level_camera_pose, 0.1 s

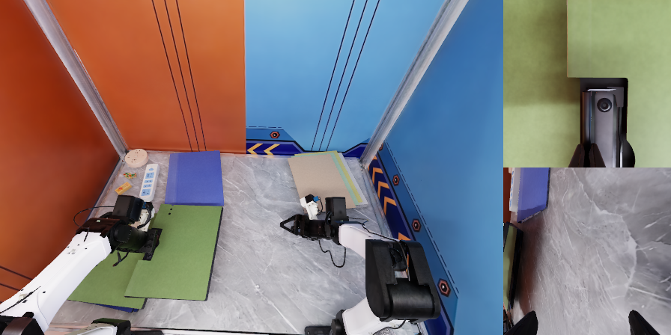R 142 769 386, -75 57 34, 64 75 15, 69. L -326 740 311, 1 96 29, 100 1 -6, 6. Camera 835, 1 76 65, 100 -1 0
R535692346425557534564575515069 L418685328501596529600501494006

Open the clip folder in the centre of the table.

R531692344418552523555582512062 L427682331502592538600497502001
